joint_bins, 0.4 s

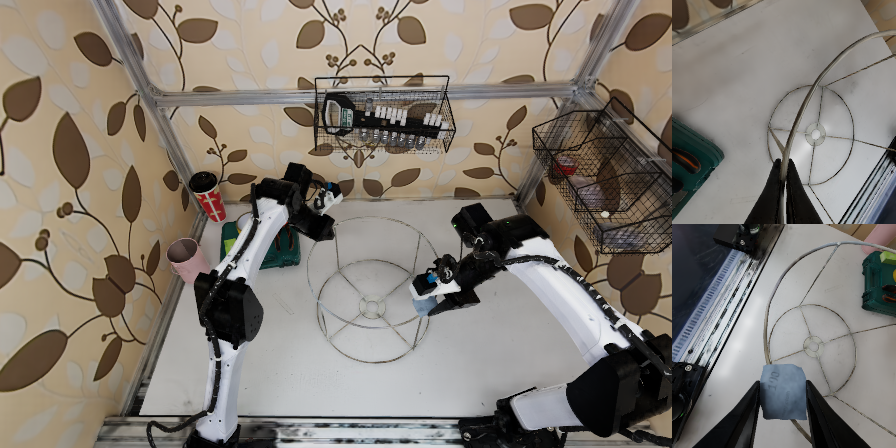R joints 12 81 78 -80 -36 -92, 222 -155 225, -4 59 -80, 96 25 13, 44. L joints -23 133 138 -74 24 15, 454 38 195, 16 -50 -85, -71 -65 25, 4. Camera -107 42 879, 66 -3 -75, -9 -100 -4

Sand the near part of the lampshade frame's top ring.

156 106 110 167 135 214 0 129 128 129 128 130 126 0
